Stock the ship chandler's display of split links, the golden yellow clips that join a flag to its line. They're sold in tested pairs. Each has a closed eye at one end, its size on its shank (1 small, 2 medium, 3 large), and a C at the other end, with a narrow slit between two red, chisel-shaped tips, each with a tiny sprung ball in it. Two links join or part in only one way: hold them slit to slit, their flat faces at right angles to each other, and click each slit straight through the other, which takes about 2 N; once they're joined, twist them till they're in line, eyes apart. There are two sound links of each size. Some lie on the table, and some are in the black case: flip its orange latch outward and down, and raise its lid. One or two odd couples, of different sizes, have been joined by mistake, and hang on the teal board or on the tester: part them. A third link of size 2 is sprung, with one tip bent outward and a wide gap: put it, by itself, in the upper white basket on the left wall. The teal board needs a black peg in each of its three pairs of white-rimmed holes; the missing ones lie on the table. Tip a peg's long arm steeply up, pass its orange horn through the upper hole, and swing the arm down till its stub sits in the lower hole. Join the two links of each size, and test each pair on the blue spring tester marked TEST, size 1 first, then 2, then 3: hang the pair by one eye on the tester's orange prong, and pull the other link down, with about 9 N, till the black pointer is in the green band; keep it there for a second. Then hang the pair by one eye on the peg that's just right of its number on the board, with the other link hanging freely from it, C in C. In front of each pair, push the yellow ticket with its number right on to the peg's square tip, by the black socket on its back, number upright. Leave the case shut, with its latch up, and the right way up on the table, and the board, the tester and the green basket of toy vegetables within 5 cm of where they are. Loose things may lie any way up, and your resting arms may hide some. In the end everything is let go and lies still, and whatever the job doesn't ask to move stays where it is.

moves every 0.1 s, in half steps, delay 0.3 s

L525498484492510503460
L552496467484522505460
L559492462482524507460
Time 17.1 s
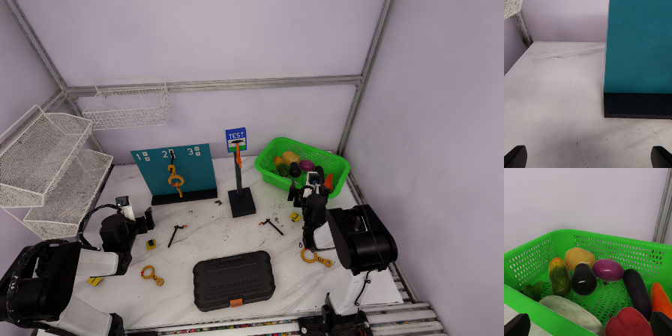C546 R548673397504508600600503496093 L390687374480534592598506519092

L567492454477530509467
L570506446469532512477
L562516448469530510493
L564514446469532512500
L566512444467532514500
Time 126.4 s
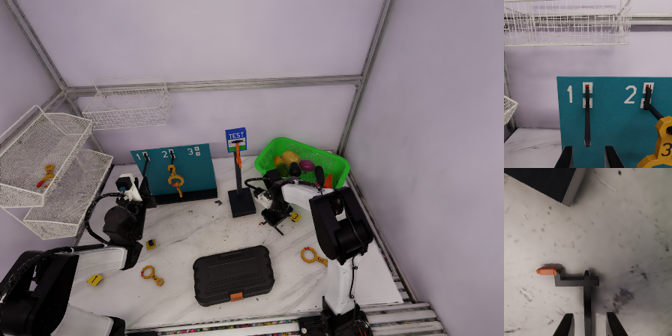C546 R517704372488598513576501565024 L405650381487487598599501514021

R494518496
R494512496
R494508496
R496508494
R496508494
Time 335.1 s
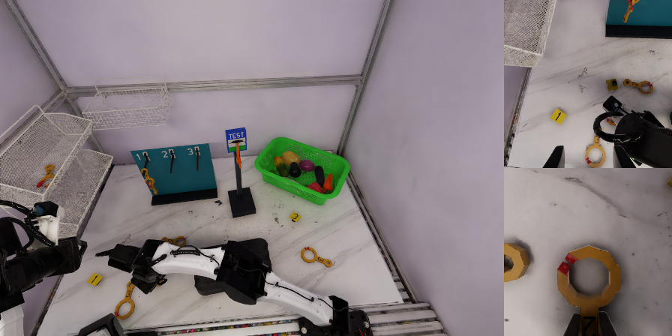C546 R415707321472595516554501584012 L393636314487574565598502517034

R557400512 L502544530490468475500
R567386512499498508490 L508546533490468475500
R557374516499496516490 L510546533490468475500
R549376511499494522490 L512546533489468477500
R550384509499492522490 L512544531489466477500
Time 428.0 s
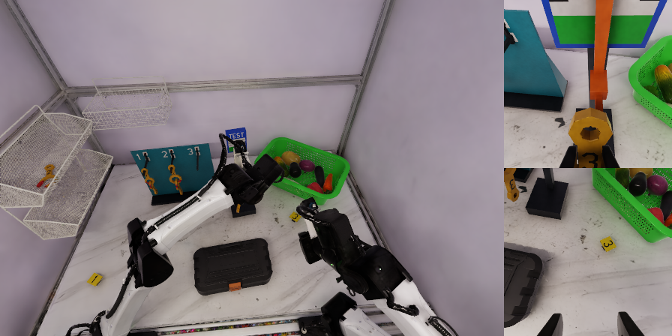C546 R536654334481568571593489536042 L488646381478554581597503524015

L504506500
L504504500
L504504500
L504504500
L504504500
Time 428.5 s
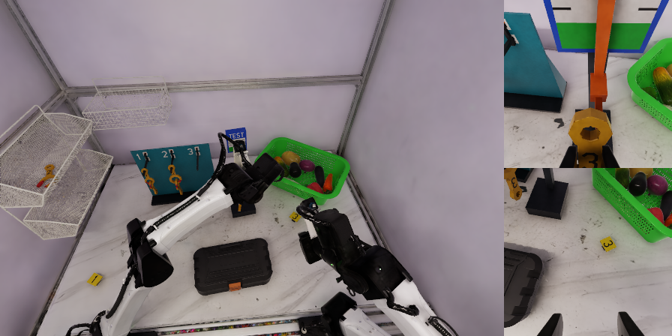C546 R536654334481568571593489536042 L488645381479554582597502524015

L502504500
L502504500
L502506500
L502506500
L502506500
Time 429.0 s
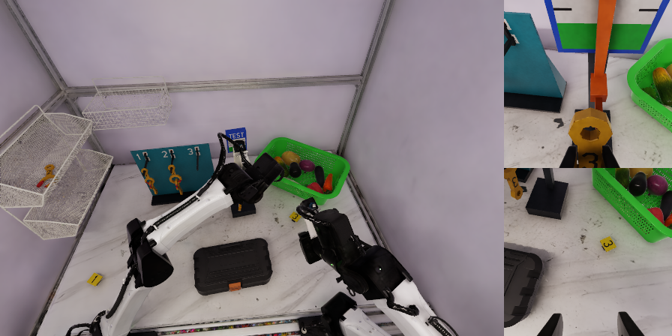C546 R536654334481568571593489536042 L488645381479554582597502524015

L502506502
L502506502
L502506500
L502506500
L502506500
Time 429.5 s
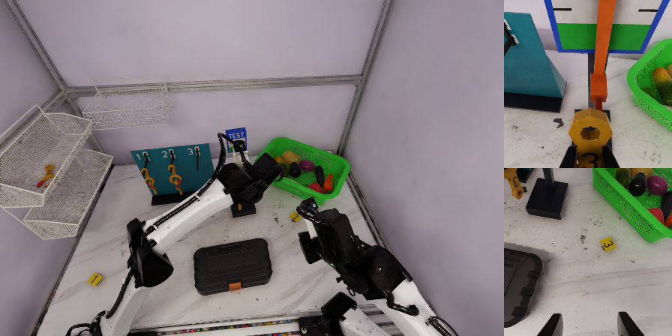C546 R536654334481568571593489536042 L488645381479554582597502524015

L500506500
L502508500498502500490
L504510498
L508520501496504502490
L510524503494502502490
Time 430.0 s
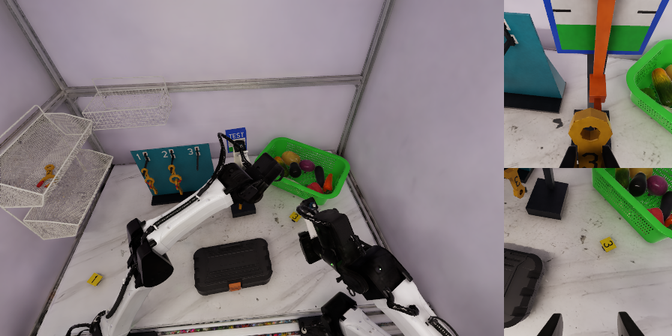C546 R536654334481568571593489536042 L488645381479554582597501524015

L512532505494502504490
L514544505492502505490
L512542505492502505490
L508534503492502505490
L506532500492502505490
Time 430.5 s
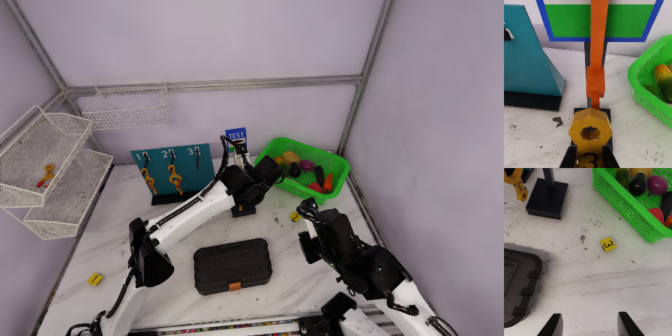C546 R536654334481568571593489536042 L489649382478554581597503524015

L504532506503502508490
L499532512515502511490
L497528514525502514490
L497512518531504512490
L495502522533504512490
